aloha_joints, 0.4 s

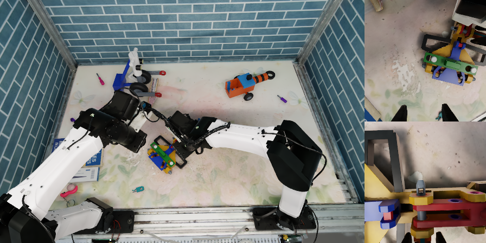R joints 55 109 74 -36 5 12, 254 29 48, 26 22 -94, 66 -75 1, 25. L joints -27 70 62 -62 2 4, 232 179 163, 29 -18 -94, -53 -85 1, 38. Camera -100 31 833, 51 0 -86, -2 -100 -1
[-0.471, 1.224, 1.085, -1.075, 0.032, 0.074, 0.42, 0.952, 1.897, 1.288, -0.624, 0.084, 0.206, 0.27]

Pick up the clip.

[-0.539, 1.202, 0.983, -1.092, 0.029, 0.189, 0.42, 0.960, 1.810, 1.310, -0.743, 0.086, 0.211, 0.27]
